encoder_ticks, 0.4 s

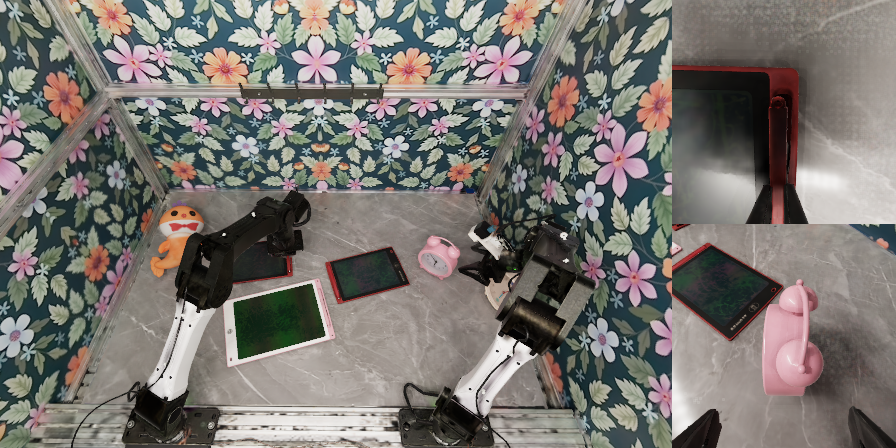R joints -36 113 85 -61 -50 -89, 375 -421 129, 45 62 -64, 81 -59 -1, 81. L joints -26 142 121 -61 -5 -37, 463 92 21, 15 4 -99, 17 -98 -1, 9. Camera -131 -67 898, 63 1 -78, 1 -100 0
1637,3336,3016,1359,1475,1038,81,1753,3662,3423,1350,1986,1632,9

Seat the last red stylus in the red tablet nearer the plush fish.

1637,3336,3016,1359,1475,1038,81,1751,3669,3434,1347,1986,1631,3
